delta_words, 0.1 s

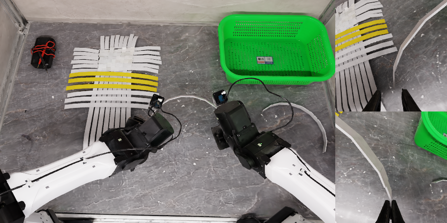R 176 745 290, -2 79 61, 92 -22 31, 1. L -57 751 286, 6 76 64, 92 20 -32, 28. Camera 859, 1 92 40, 100 -1 0

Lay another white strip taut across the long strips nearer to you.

R right 0 close 1 L right 8 down 12 away 14 tipaway 3 cw 1 tipright 3 open 1
